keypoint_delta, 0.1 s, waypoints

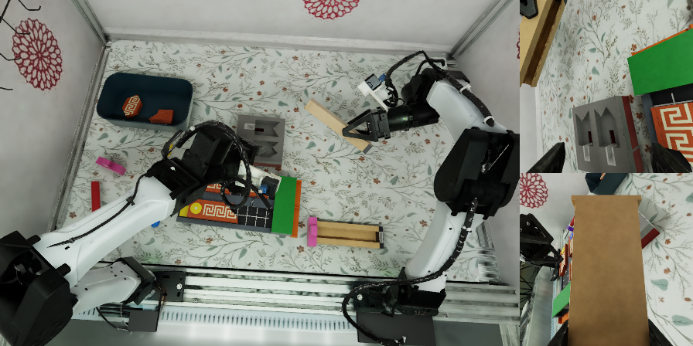R 233 664 352, -92 39 -6, 28 75 59, 56. L 6 657 257, 65 67 36, -24 63 -73, 70. Camera 800, 2 94 34, 100 -2 0

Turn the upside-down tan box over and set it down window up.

R490484482498477526482467486 L509505512550461518534419494
